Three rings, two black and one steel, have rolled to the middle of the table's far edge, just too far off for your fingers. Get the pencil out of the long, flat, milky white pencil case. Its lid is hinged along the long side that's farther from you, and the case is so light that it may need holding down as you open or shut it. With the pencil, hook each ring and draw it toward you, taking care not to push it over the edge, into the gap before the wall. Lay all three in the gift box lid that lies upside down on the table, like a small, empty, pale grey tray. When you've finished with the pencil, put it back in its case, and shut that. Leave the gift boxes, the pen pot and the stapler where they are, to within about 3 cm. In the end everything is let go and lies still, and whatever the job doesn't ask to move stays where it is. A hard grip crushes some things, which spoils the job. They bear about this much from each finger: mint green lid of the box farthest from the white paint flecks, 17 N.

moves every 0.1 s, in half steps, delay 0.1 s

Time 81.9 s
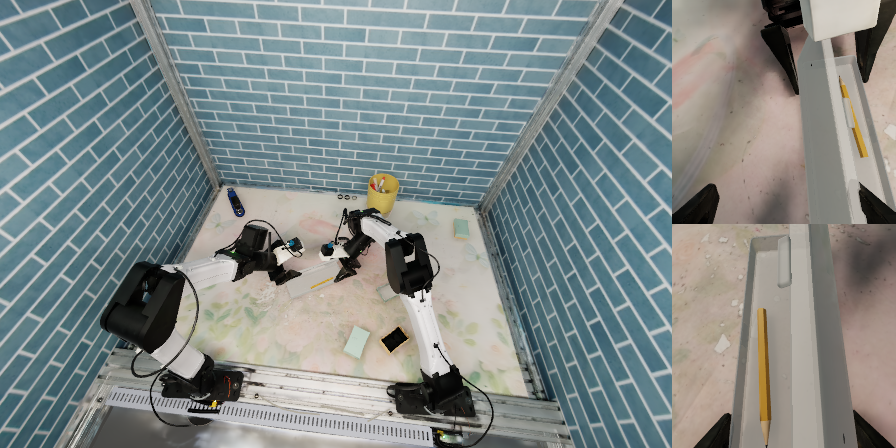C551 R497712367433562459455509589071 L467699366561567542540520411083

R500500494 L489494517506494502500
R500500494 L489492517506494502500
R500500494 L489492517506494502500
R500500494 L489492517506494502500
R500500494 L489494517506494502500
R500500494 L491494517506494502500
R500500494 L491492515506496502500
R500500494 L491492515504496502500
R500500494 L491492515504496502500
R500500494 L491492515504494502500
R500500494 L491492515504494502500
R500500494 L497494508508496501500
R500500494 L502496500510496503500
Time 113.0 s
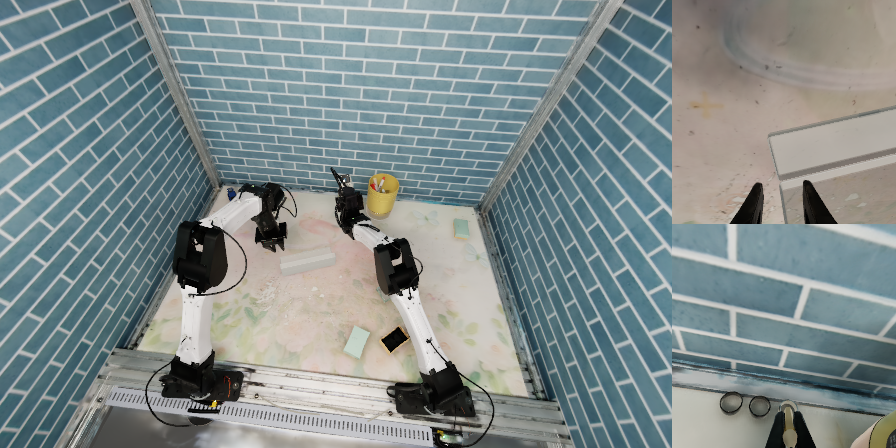C551 R517696452508520598597475498006 L454700381509599493599491512026

L490528475473480518500
L492528477473482518500
L490524477477484516500
L490518475481490514500
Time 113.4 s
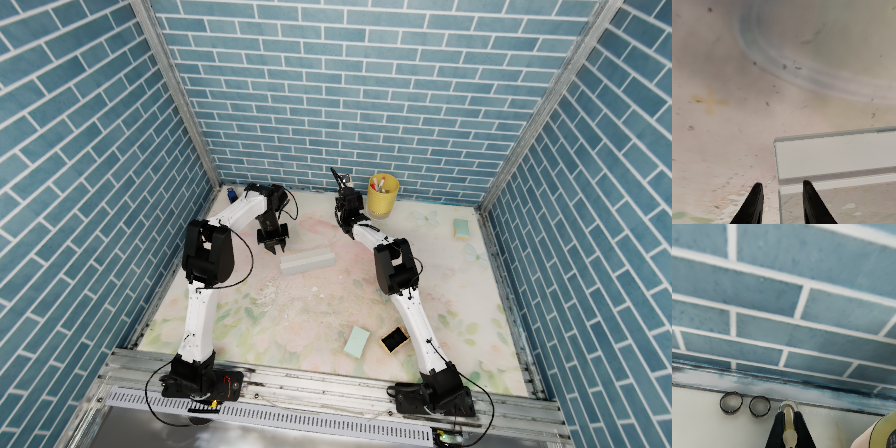C551 R517696452508520598597475498006 L454703381505599486598498521026

L490512473485494511500
L492508479489498509500
L492510481489500509500
L495510482489500509500
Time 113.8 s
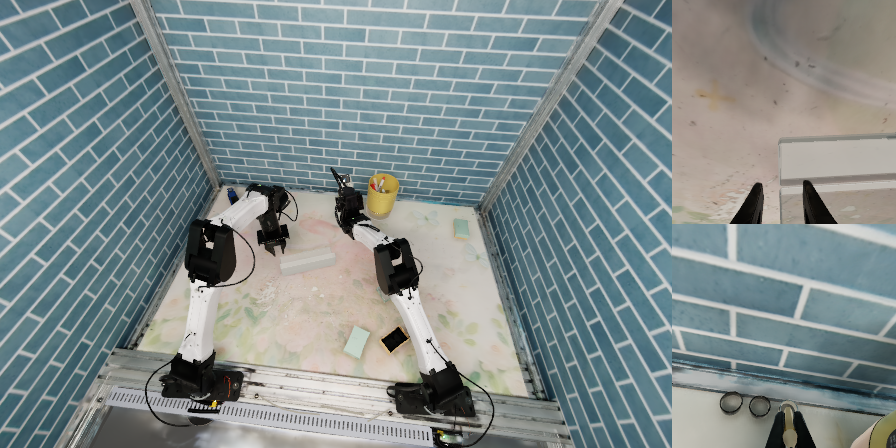C551 R517696452508520598597475498006 L453704380504598483597501525026

L495510484491500507500
L495508486492500505500
L495504492
L498502496
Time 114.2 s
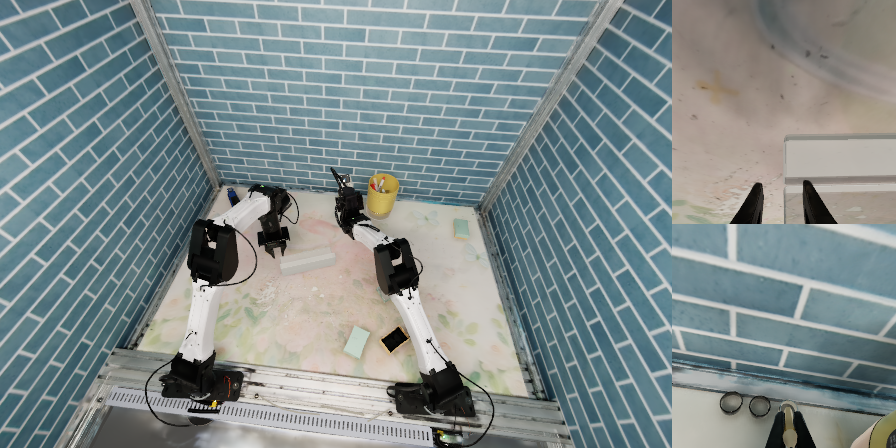C551 R517696452508520598597475498006 L453705379501598479597504525026

hold
hold
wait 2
L502512506502502500494
L503520508502504500494
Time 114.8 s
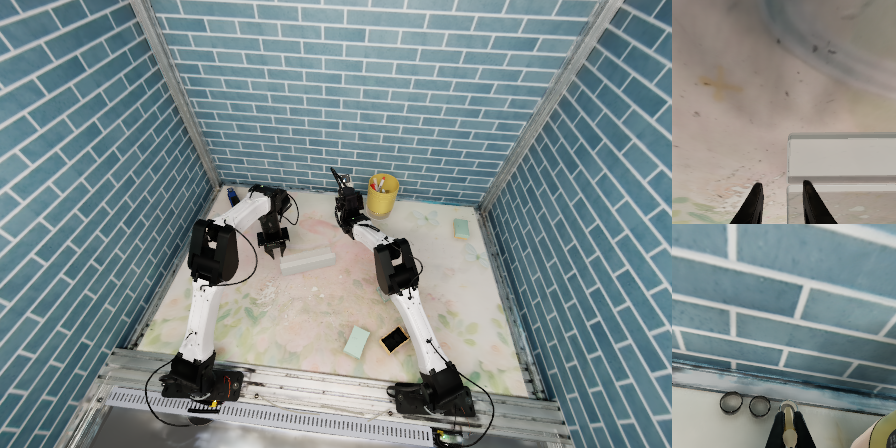C551 R517696452508520598597475498006 L453705378500597478597505525026

L505526512
L505528512
L505526510
L505520510504504498500
